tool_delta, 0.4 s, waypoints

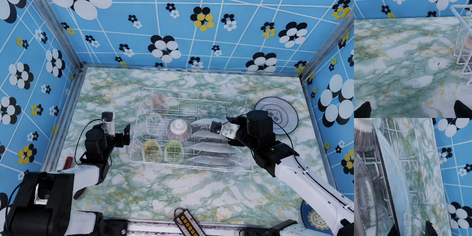R 195 696 352, -32 61 72, 24 -69 69, 27. L -234 779 378, 11 44 89, 99 -1 -12, 92. Camera 865, 1 88 47, 100 -1 0

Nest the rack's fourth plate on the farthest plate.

R500503501499500500501 L500500500
